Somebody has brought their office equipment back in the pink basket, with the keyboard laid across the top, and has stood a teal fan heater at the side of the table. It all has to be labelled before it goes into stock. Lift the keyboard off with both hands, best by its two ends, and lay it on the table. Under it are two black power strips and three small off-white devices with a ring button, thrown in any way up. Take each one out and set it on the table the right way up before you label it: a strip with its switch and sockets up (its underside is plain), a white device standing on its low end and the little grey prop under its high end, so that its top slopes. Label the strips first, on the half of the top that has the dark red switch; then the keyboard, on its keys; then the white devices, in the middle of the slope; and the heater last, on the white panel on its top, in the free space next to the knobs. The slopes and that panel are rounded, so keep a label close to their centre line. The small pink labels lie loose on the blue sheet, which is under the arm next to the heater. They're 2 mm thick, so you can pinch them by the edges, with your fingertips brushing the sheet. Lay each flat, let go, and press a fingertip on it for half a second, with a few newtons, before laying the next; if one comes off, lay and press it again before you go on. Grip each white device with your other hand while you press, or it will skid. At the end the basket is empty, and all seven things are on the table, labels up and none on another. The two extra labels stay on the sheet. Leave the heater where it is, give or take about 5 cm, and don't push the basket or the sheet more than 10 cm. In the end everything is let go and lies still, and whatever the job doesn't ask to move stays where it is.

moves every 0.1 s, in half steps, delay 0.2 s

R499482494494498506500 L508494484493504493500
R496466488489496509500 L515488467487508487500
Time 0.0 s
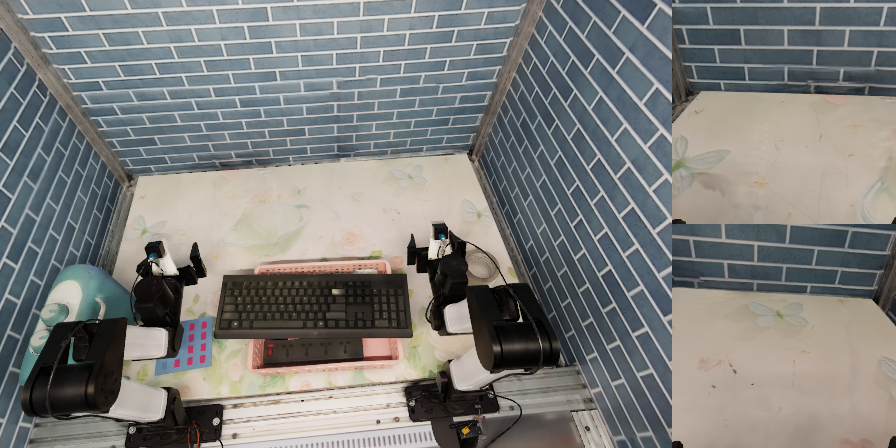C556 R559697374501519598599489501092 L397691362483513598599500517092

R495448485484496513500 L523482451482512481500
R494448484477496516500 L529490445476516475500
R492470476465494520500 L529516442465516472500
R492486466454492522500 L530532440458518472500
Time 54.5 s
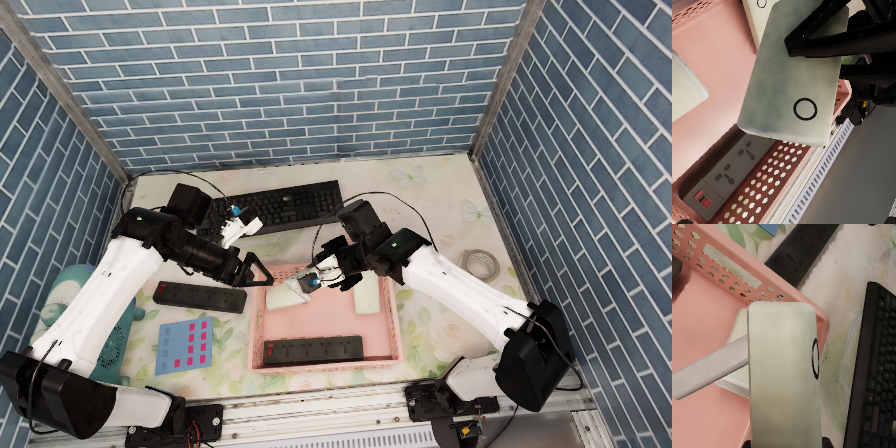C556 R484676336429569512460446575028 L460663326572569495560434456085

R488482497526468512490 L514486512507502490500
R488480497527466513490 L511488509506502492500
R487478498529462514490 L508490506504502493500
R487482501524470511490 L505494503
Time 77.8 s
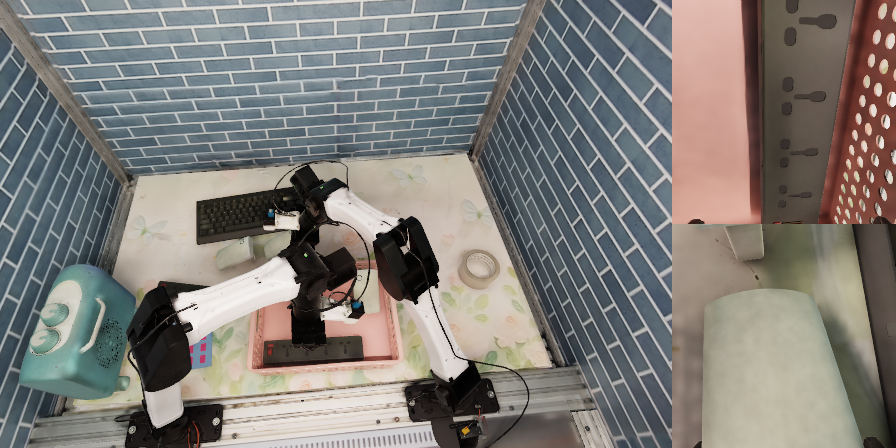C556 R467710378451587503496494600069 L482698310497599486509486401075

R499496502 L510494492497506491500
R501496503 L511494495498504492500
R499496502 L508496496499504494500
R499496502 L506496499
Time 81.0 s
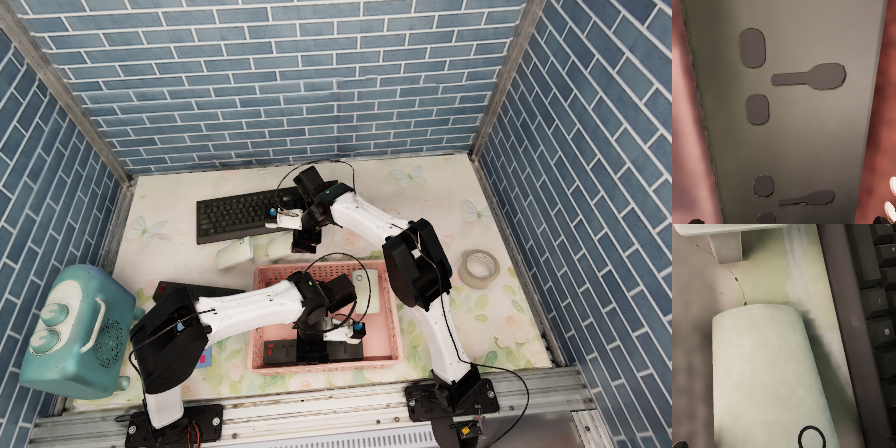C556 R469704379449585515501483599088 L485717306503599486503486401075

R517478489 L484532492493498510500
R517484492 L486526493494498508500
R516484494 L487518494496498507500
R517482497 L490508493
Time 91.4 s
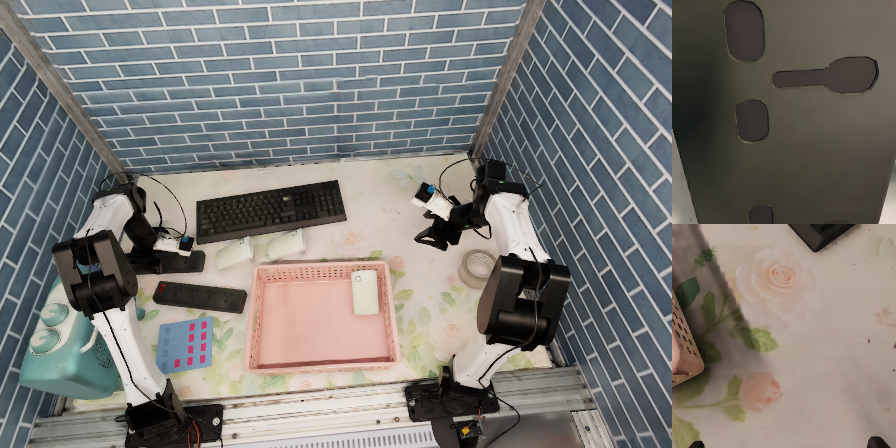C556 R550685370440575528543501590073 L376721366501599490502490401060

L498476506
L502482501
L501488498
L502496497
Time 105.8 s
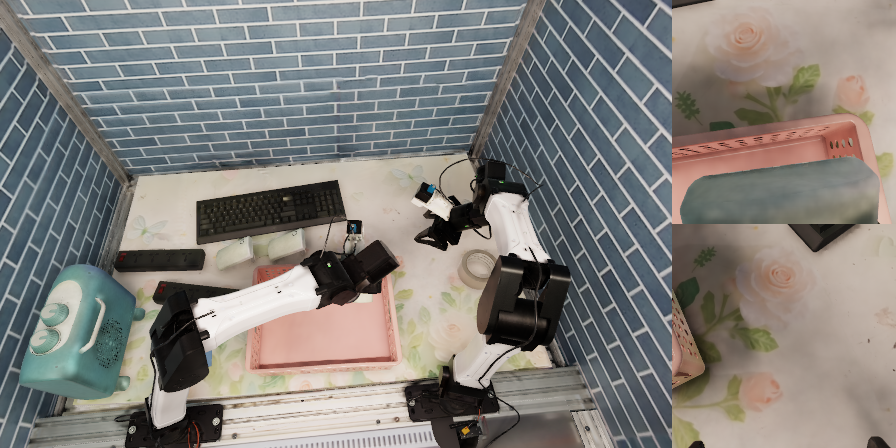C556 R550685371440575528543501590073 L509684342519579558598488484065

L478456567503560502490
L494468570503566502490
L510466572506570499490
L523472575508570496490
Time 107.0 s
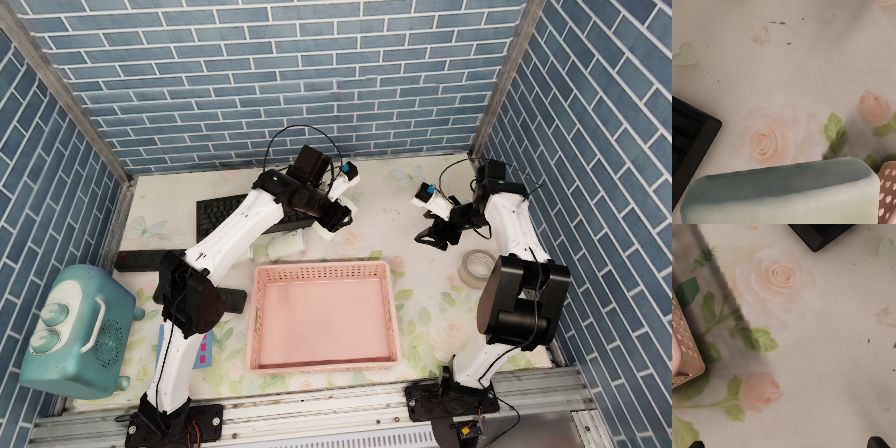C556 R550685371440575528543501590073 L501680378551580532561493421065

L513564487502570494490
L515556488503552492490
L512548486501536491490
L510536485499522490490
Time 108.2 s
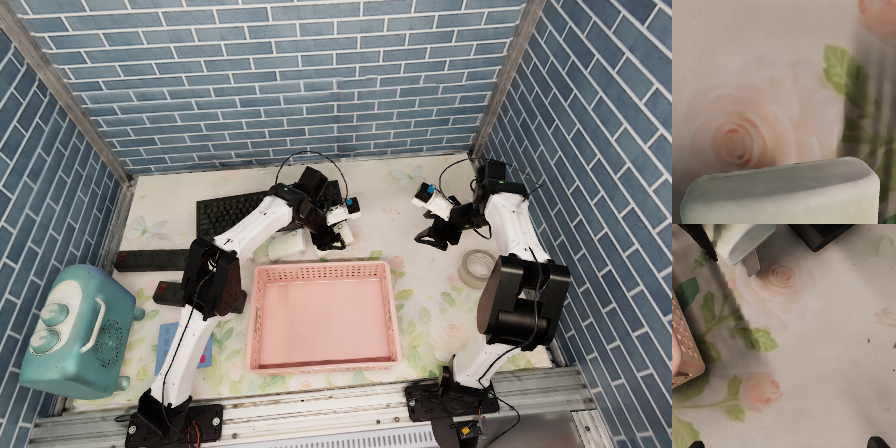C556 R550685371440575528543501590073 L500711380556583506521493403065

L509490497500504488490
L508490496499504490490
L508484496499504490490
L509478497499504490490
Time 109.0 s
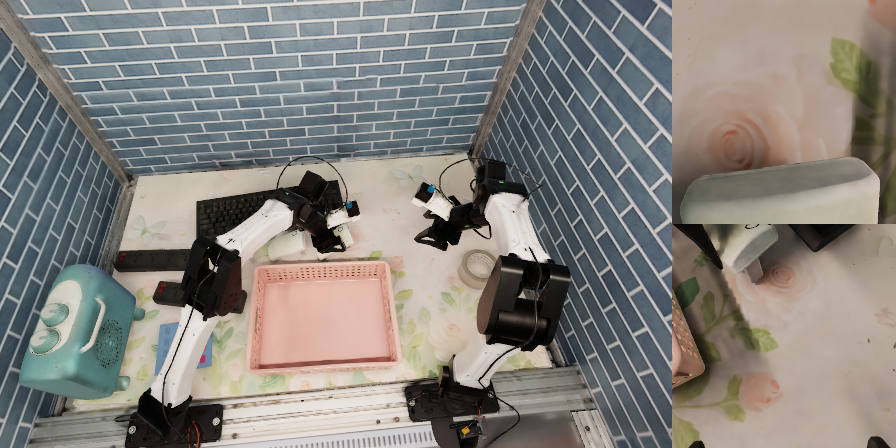C556 R550685371440575528543501590073 L501714380557582507521493402065

L505482496499502494490
L502484497
L501484498
L500486500
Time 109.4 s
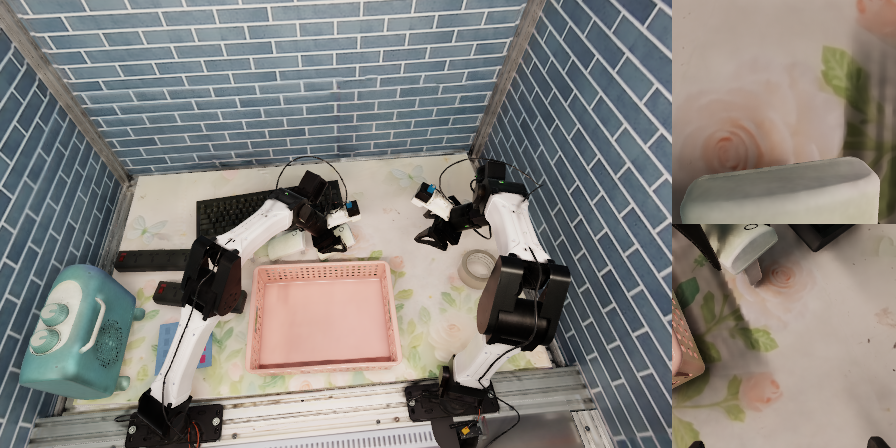C556 R550685371440575528543501590073 L502713379559581505519492402065

L500486500
L499488502
L500488500
L499488502
L499488502
L499492502
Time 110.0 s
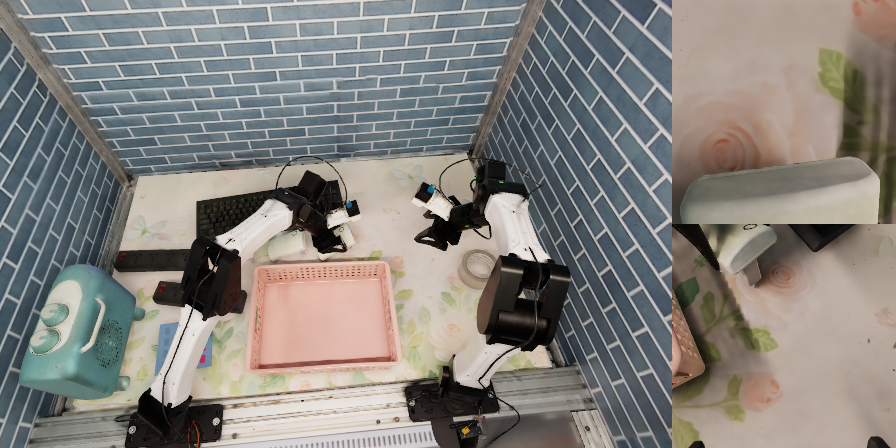C556 R550685371440575528543501590073 L502713379560580504519491402065

L501496503
hold
hold
hold
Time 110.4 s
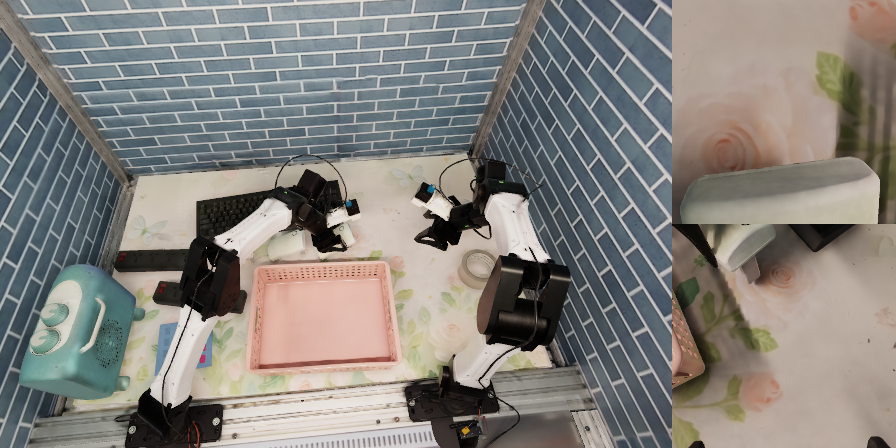C556 R550685371440575528543501590073 L502711379560580505519491402065

hold
hold
L500504500
L500504500
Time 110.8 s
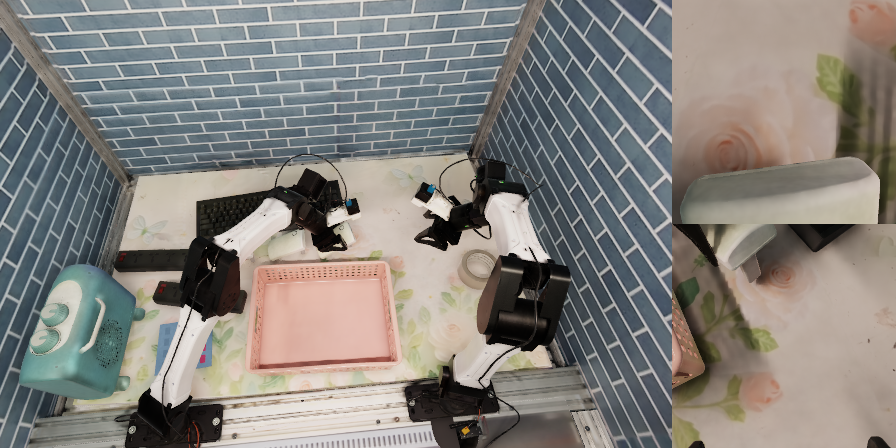C556 R550685371440575528543501590073 L502711379560580505519492402065

L500506500
L500514500
L500524500
L500534500
L498544499
L498542496497500501526
L497534498497500501526
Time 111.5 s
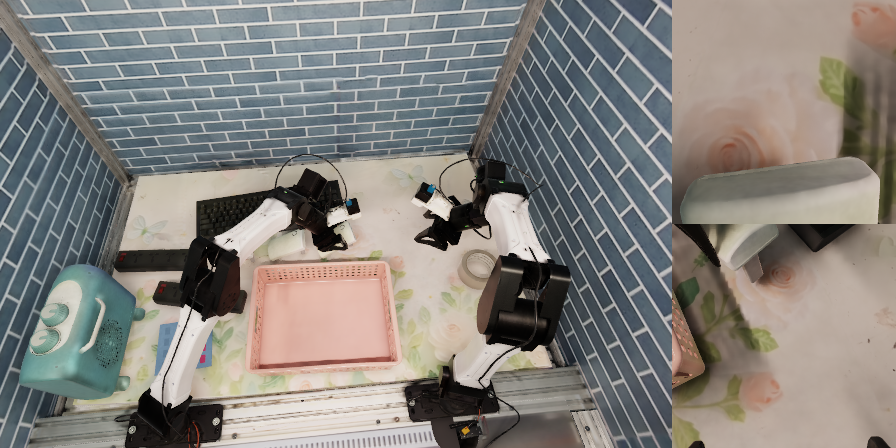C556 R550685371440575528543501590073 L502711380560579506519492402065

L498526499499500502523
L498526496
L486496493496500502496
L472464491
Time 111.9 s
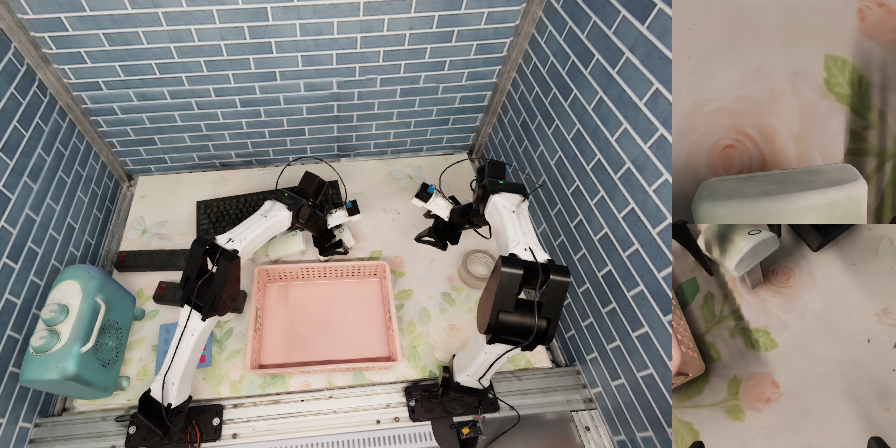C556 R550685371440575528543501590073 L502713380561579506519493402090

L463434490496500502492
L459404490497500501494
L456388480497498501492
L450394467494496501495
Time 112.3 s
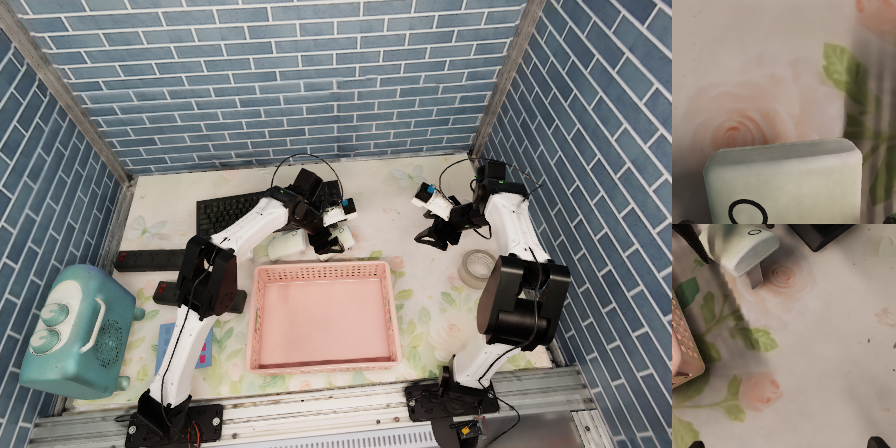C556 R550685371440575528543501590073 L499711380560580505520492402084

L434414444487484508492
L423432432480472513495
L417462426475464517492
L415486432475458520495
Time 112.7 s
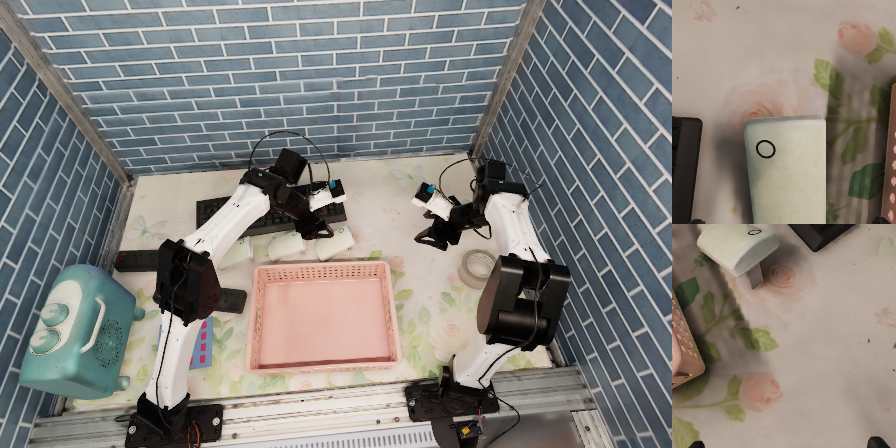C556 R550685371440575528543501590073 L492692379560579510523495403075

L424506445476462518500
L422518448478460519494
L419522452478460519494
L424522452481462518500
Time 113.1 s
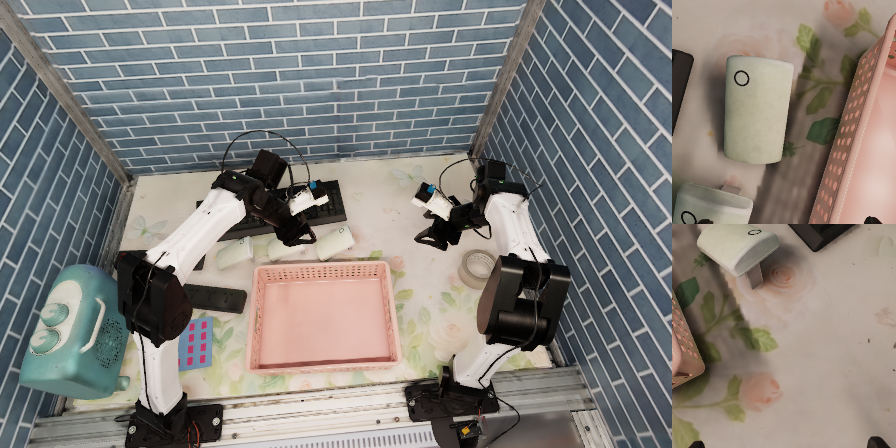C556 R550685371440575528543501590073 L480683367554583512539488409066

L424520452483460518495
L420524450483460518495
L424528452483462518500
L424530455483462518495
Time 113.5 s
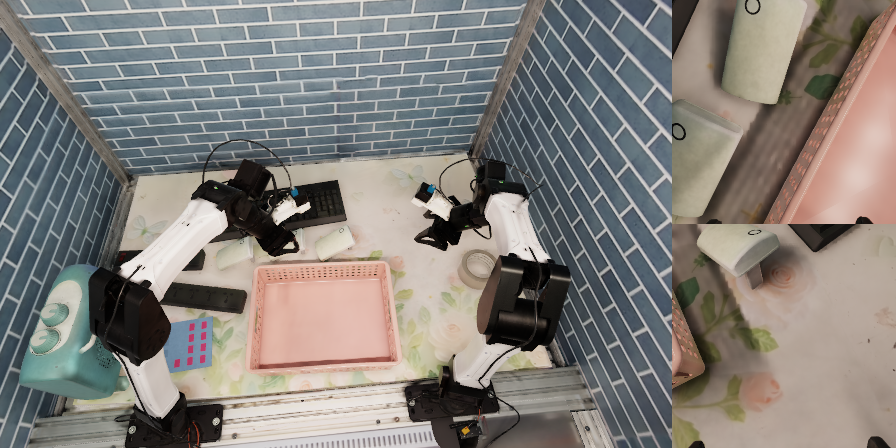C556 R550685371440575528543501590073 L469684359546588514554484418059

L421534453483460518495
L425536450482462517500
L423536449482460517494
L420534450482460517494
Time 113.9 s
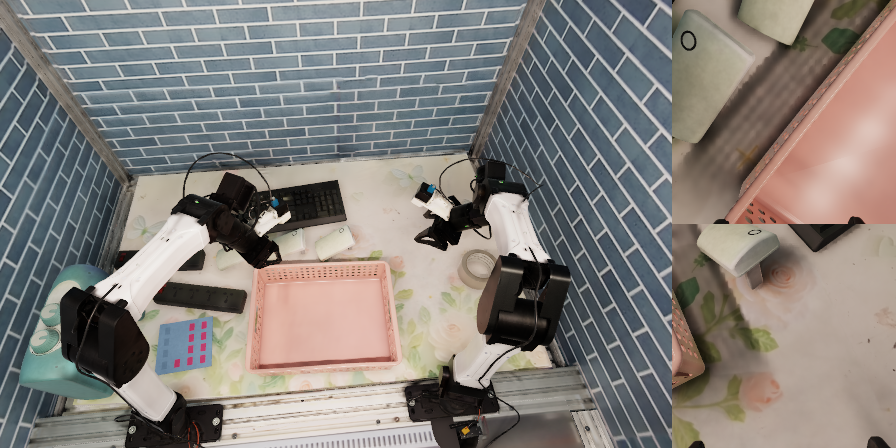C556 R550685371440575528543501590073 L458686352539591515568483429053

L423536449481462518500
L421536445481462518495
L420538443480462520495
L423540442480464520500
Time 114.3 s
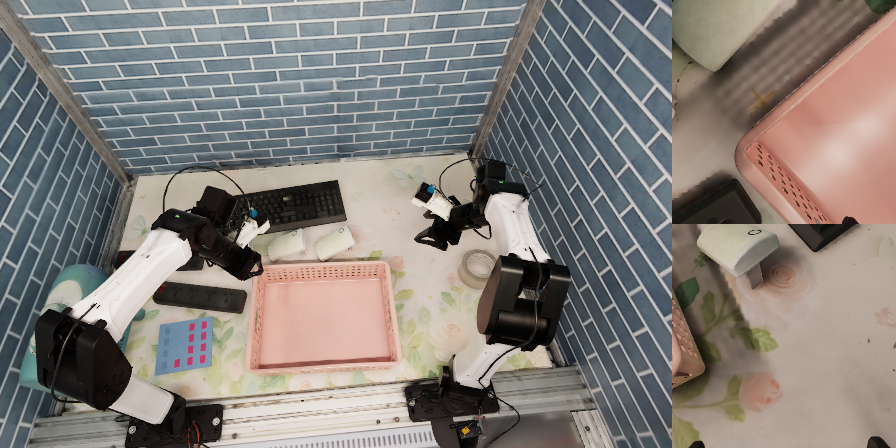C556 R550685371440575528543501590073 L448688345532593516580483443047

L420538440480462520494
L419540437478462519494
L421538438478464519500
L420538436477464521495
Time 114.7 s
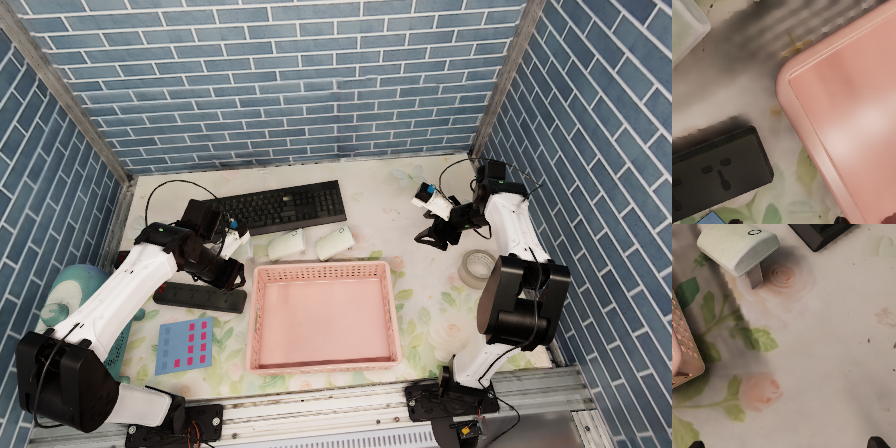C556 R550685371440575528543501590073 L437691338524596515589484458040

L419538434477462521495
L423536435478464519500
L421536431477464521494
L424536433475466520494
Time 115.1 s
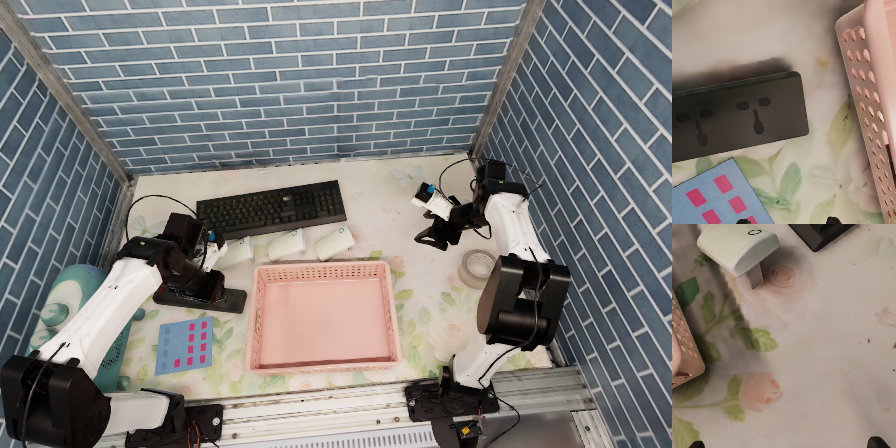C556 R550685371440575528543501590073 L426694330516598513596487474034

L427536433476468518500
L444530446478476515500
L454526450481480514495
L460524455481482514495
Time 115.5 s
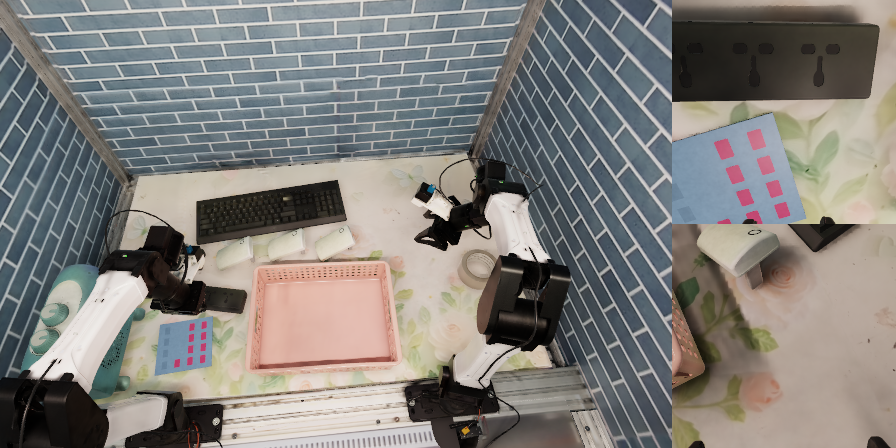C556 R550685371440575528543501590073 L417697323510599509599491491029

L459524454481482514500
L462522456482484512500
L467522459483486511500
L470520461482488510500
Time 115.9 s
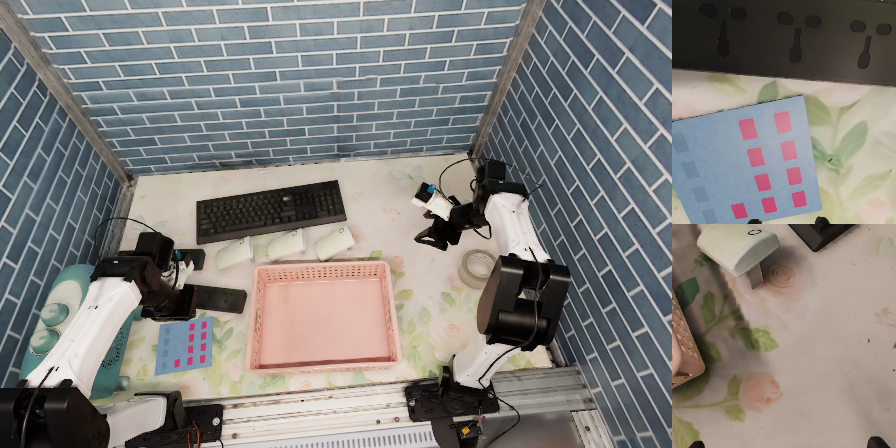C556 R550685371440575528543501590073 L412698320506599508600494499024

L475520462482488510500
L475520462482490510500
L475522462482490510500
L477520463485490509500
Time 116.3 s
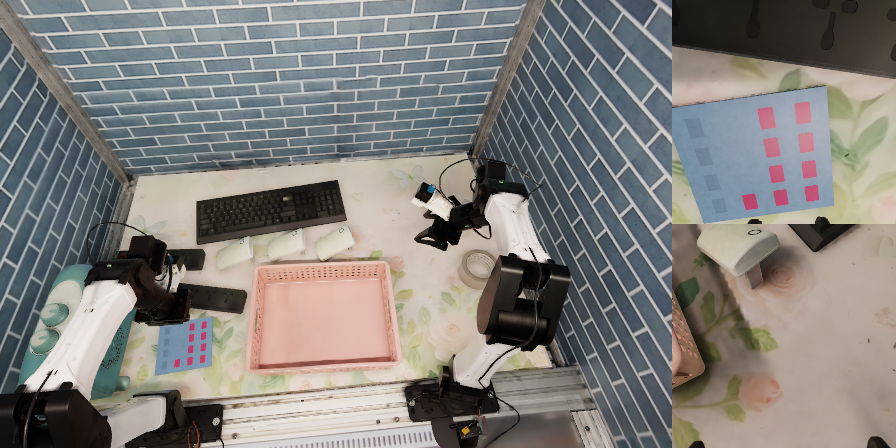C556 R550685371440575528543501590073 L408699319505600506600495504024

L483516467485494509500
L488514471486496507500
L489514473486496507500
L490514475486496507500
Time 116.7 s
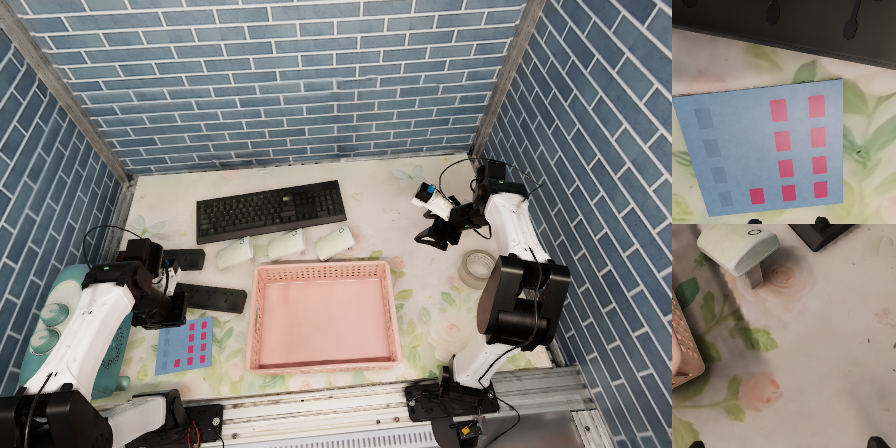C556 R550685371440575528543501590073 L407700317503600505600496507024

L490514475486496507500
L491514477487496506500
L495510482491498503500
L497508491494498501500
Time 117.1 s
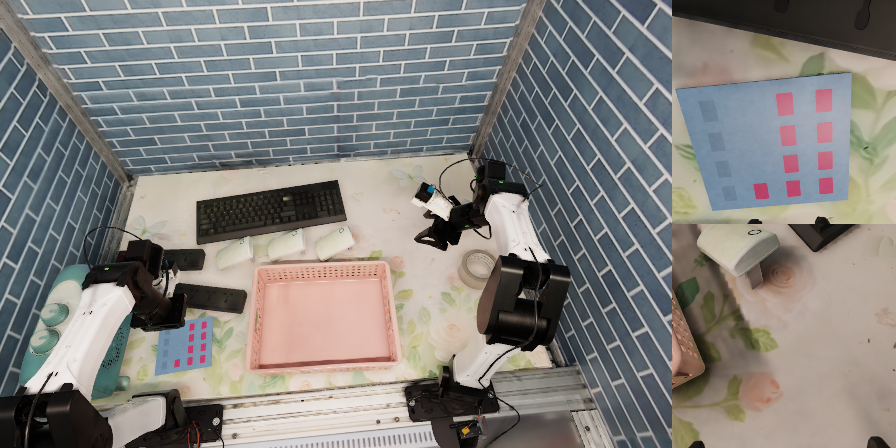C556 R550685371440575528543501590073 L406700315501600503600498508024

L499504497
hold
hold
hold
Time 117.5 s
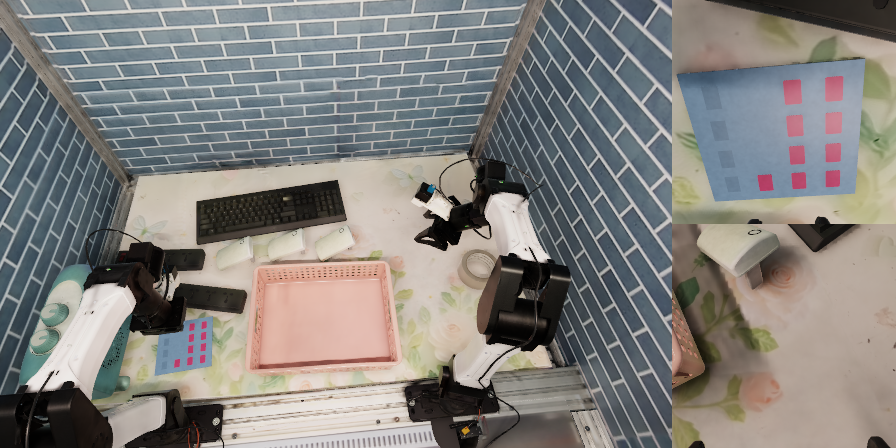C556 R550685371440575528543501590073 L405701314500600500600500509024

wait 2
L512520515500498500500
L525540528500494500500
L531560540500492500500
L536564550504490501500
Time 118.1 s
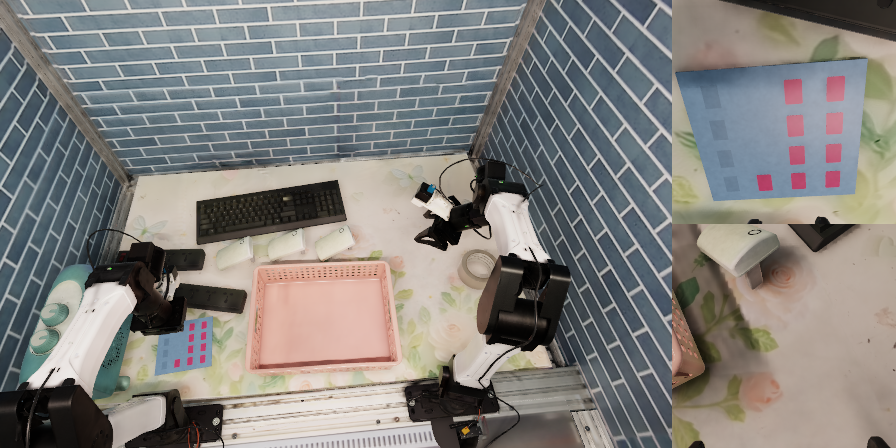C556 R550685371440575528543501590073 L406703314500600498600500510024

L531560551510488499500
L526554551510488499500
L519540541510490499500
L512534532510492499500
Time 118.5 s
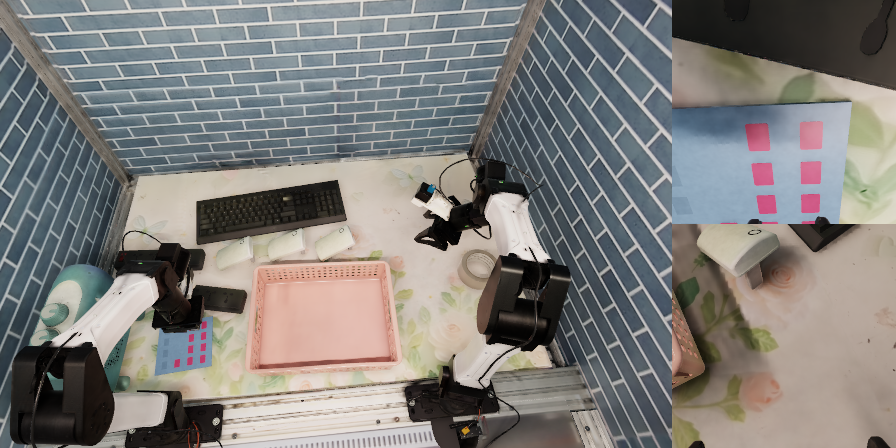C556 R550685371440575528543501590073 L411713318500600495599501513024

L507532522510496499500
L506530513507498500500
L507524512
L506512513
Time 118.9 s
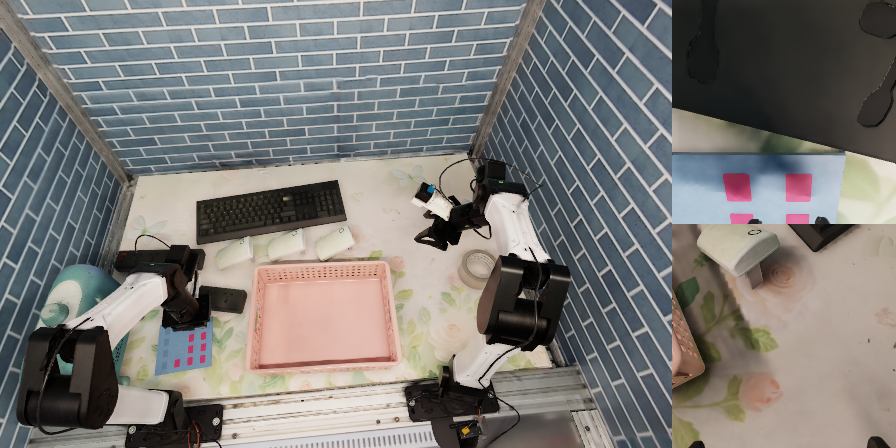C556 R550685371440575528543501590073 L412719321500600497599501517024

L504506512
L503504509
L504504505
L502508504
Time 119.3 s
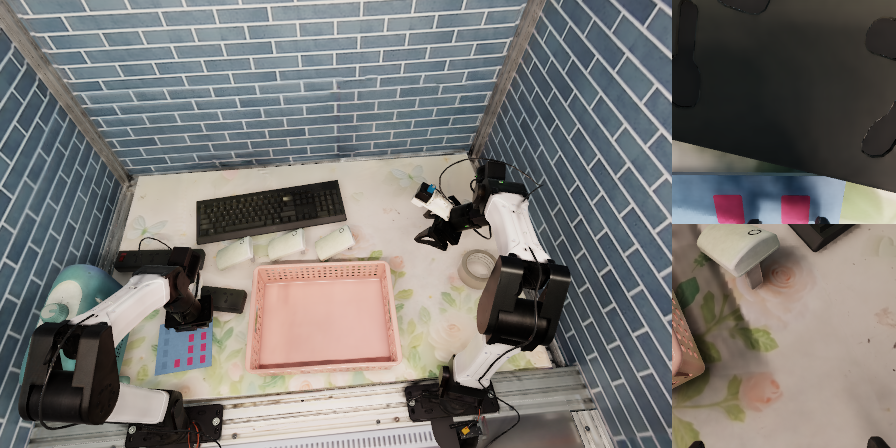C556 R550685371440575528543501590073 L412721322500600498599500517024

L503512502
L502516501
L502518504
L502518504
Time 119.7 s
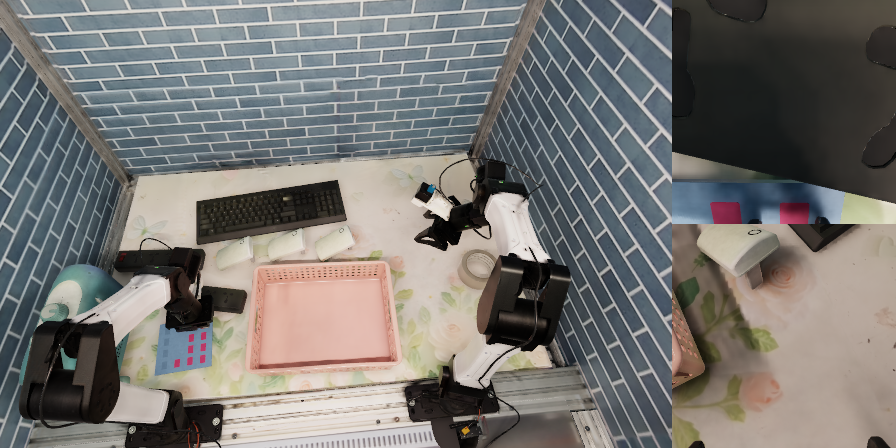C556 R550685371440575528543501590073 L412722322500600498599500517024

L502520504
L502520501
L502520501
L502518501
L502518501
L502520501
L502520501
L502518501
L502518501
L502518501
L502518501
L502518501
L502520501
L502520501
L502512501500502500484
L502504501500502500484
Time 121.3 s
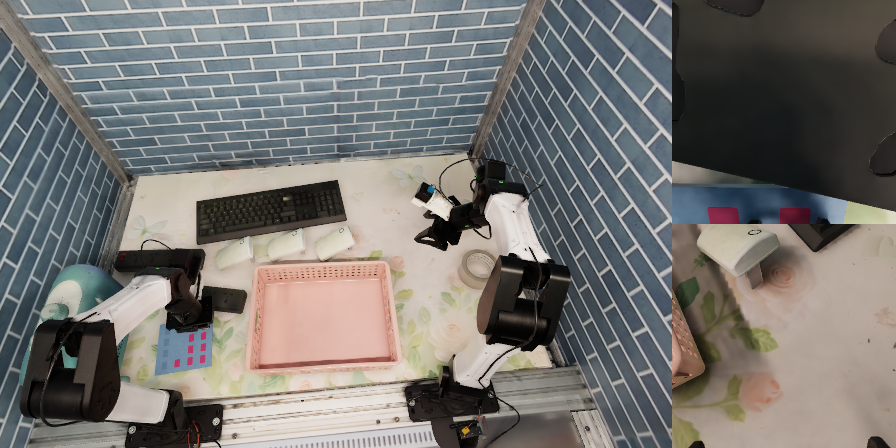C556 R550685371440575528543501590073 L412722322500600498599500517024

L500504500500502500492
L501504498
L501504498
L501504498
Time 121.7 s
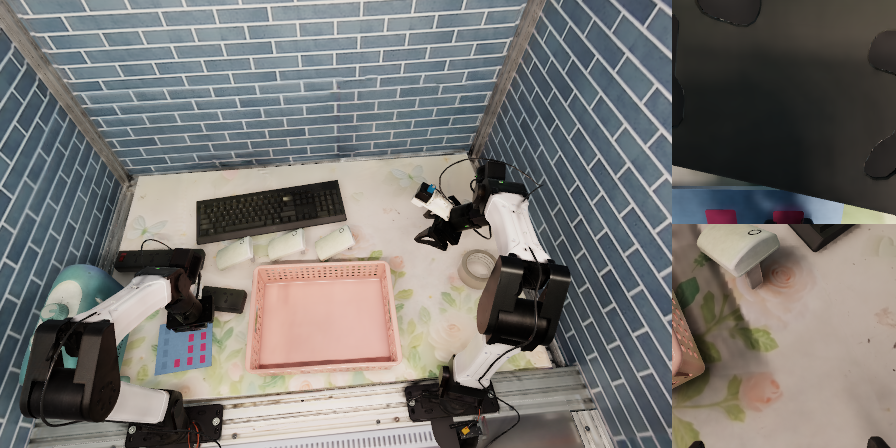C556 R550685371440575528543501590073 L413722322500600499599500517011

L500490500
L498478499
L493434507
L488390514
L464368548513502502500
L438376562522502503500
L436416546517502504500
L451446530511506505500
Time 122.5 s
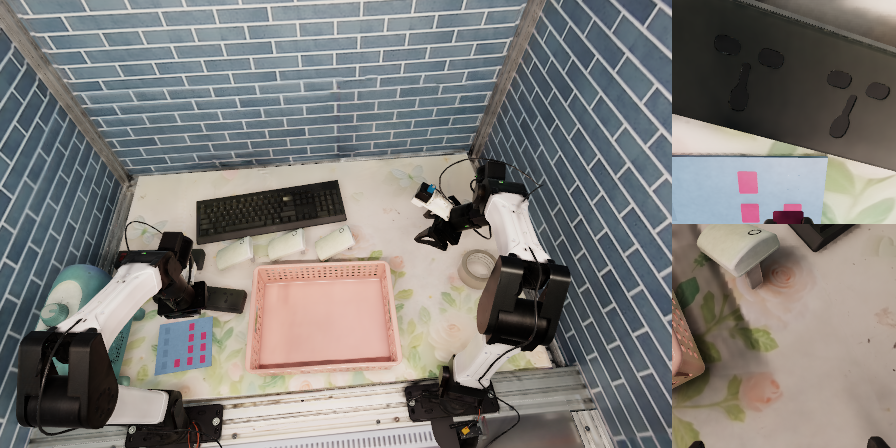C556 R550685371440575528543501590073 L410709328500600503598499519011

L468462522509508504500
L475468524508508503500
L476472525509506504500
L481474526509506501500
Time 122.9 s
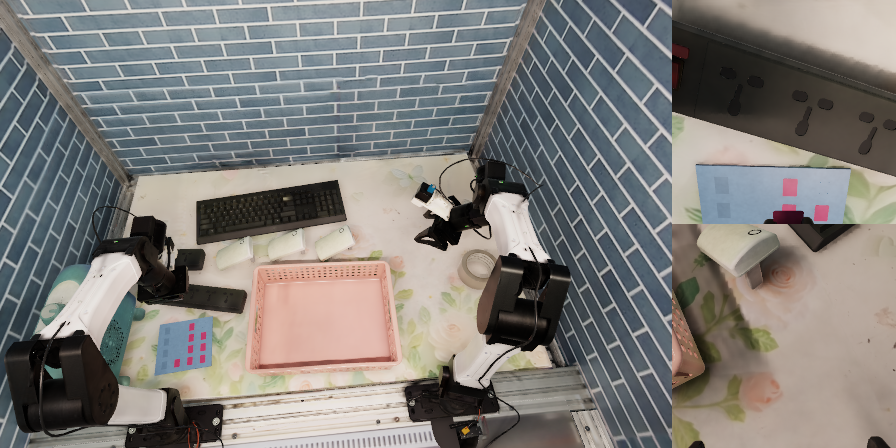C556 R550685371440575528543501590073 L402701333499600509598500520011

L485478523509506501500
L483478525509504501500
L485476526509504501500
L487476527511504502500
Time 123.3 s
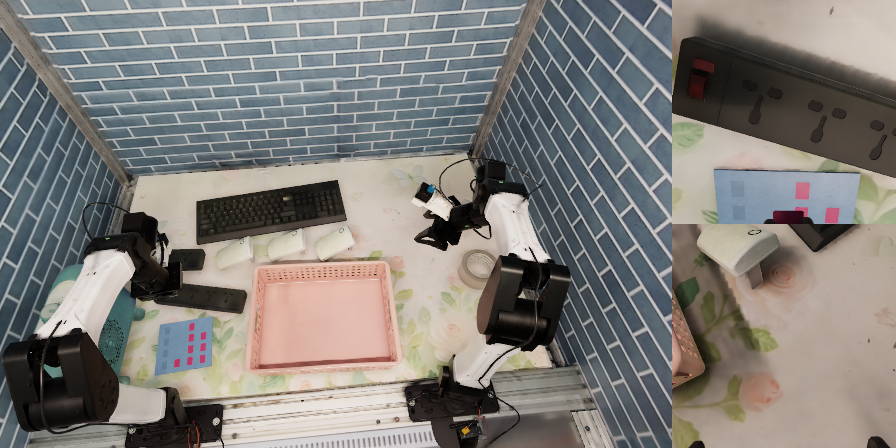C556 R550685371440575528543501590073 L399699335498599511598500519011

L489478524509504501500
L492482519509504501500
L495484518507504500500
L496484517507504500500
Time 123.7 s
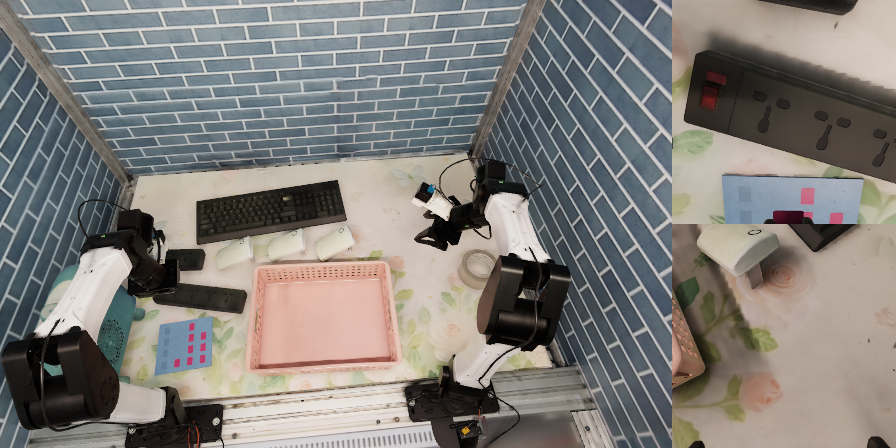C556 R550685371440575528543501590073 L398698336498599512598500519011

L496484517507504500500
L496484517507504500500
L498486513506504502500
L499492509
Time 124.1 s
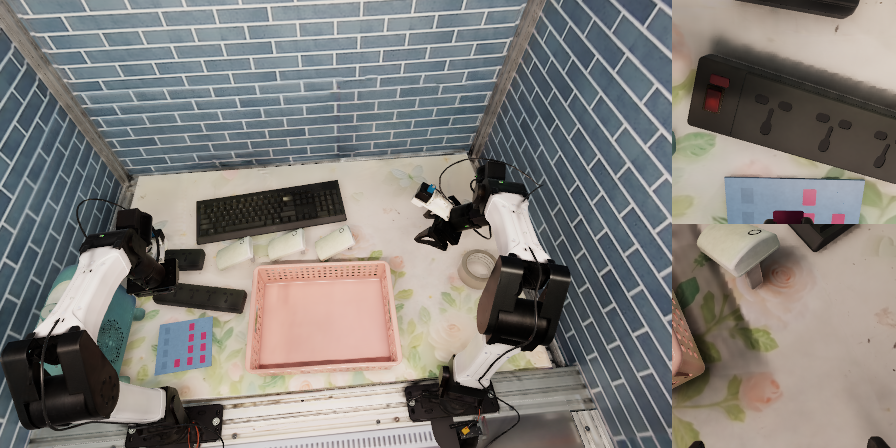C556 R550685371440575528543501590073 L397697337497599513598500519011

L499498504
hold
hold
hold
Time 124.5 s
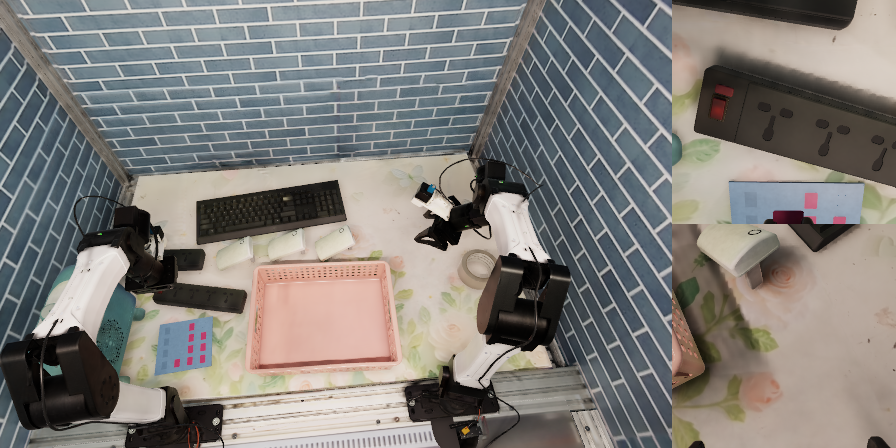C556 R550685371440575528543501590073 L397696338497599515599500517011

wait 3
L499526509489498498500
L495554518477498495500
L496550517479498496500
L496552514479498496500
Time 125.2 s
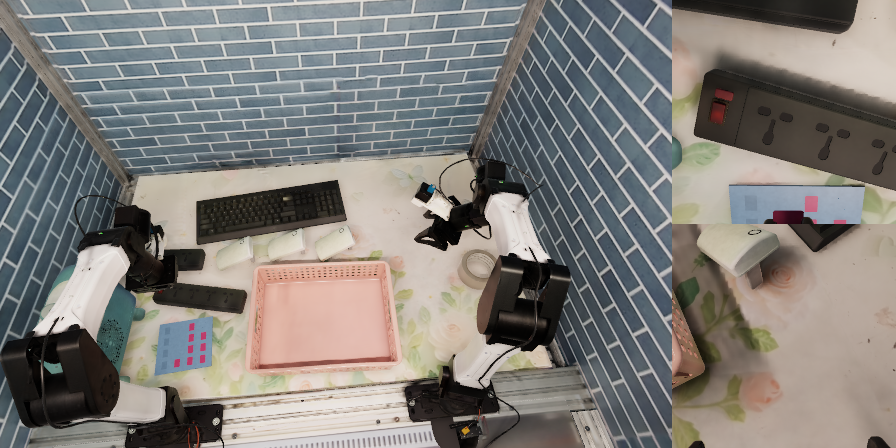C556 R550685371440575528543501590073 L397698339497599513599500517011

L496542509485498497500
L495540511485498497500
L498542503489498498500
L498536499494498498500
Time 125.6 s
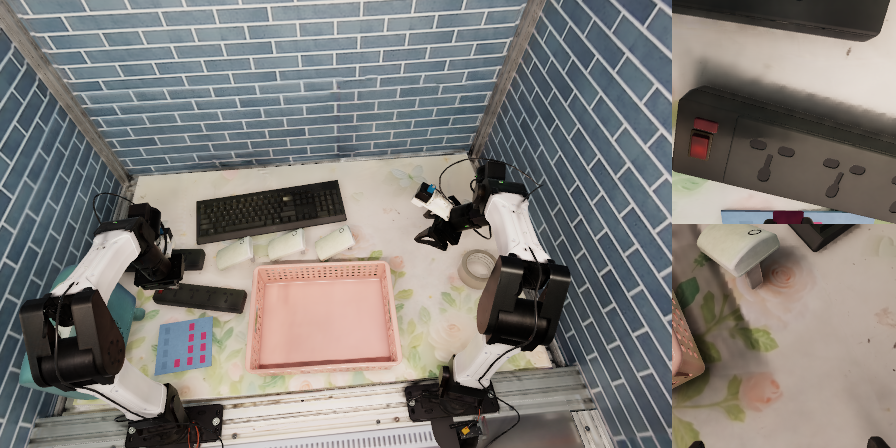C556 R550685371440575528543501590073 L396706343499600502599500517011

L498530496
L499530490
L499530483494498498500
L499522483492498497500
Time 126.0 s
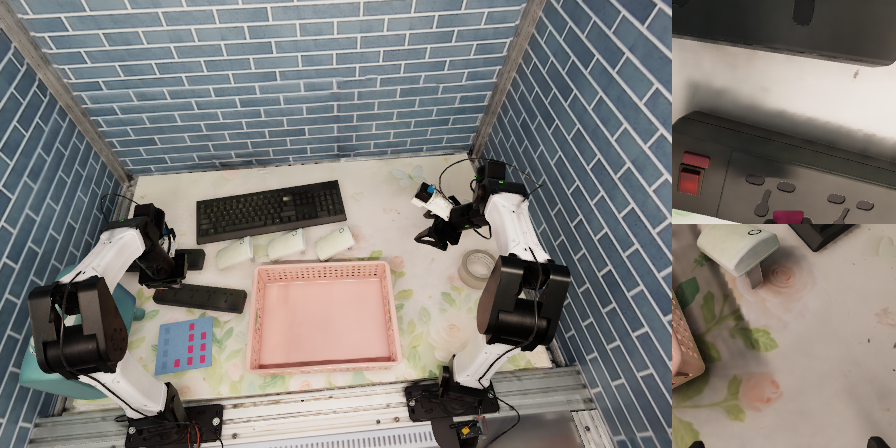C556 R550685371440575528543501590073 L396710345499600501599500517011

L499518483492498497500
L499514483492498497500
L502518482494498498500
L502522482494498498500
